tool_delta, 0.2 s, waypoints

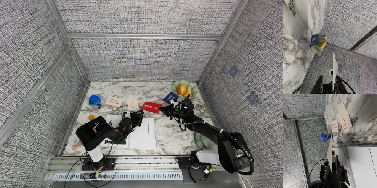R 147 700 450, -84 31 45, 22 95 -23, 1. L 16 738 447, 57 9 82, -20 -95 25, 20. Camera 868, 1 77 64, 100 -2 0

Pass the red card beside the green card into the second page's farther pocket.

R492502508498495497499 L513504462508496505501
